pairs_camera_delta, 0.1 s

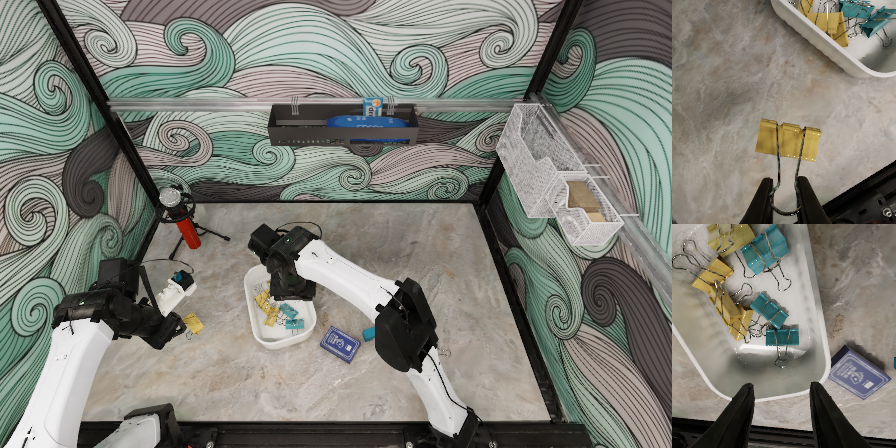R -102 174 848, -7 52 85, 100 2 7, 37. L -350 227 767, 22 37 90, 85 39 -36, 18. Camera 893, 0 -66 -75

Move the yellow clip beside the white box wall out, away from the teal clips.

R: position x=+1 y=+12 z=+11 rotation rx=-1.2 ry=+2.0 rz=-1.1 grip=+1 | L: position x=-14 y=+16 z=-12 rotation rx=+0.5 ry=+0.4 rz=-0.2 grip=-18
